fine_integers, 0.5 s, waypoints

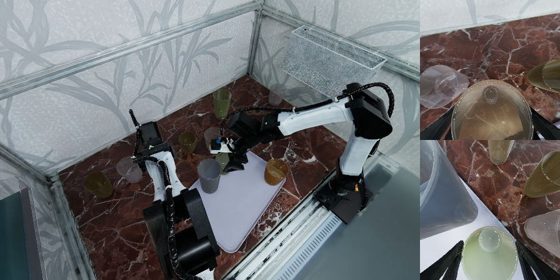R 338 -12 77, 29 50 -81, 87 -50 0, 84. L 490 193 115, 57 -9 -82, -17 -99 0, 82. Camera 46 284 759, 47 -37 -80, -61 -79 0
33777,-1217,7667,-23623,-13727,-7611,8435,49025,19263,11492,29401,-2510,9346,8192

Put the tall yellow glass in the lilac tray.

33652,-1511,11392,-23744,-13738,-7501,8578,48678,19224,12954,29399,-2552,9166,7788
